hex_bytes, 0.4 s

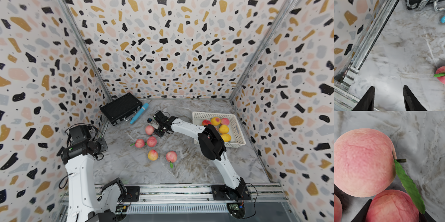R -51 760 440, -34 89 30, 47 -12 87, 55. L -359 615 253, -25 87 42, 86 -1 51, 40. Camera 790, 1 77 64, 100 -2 0

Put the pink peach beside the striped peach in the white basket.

8268915BA7F87E97F6971800800800800800800933
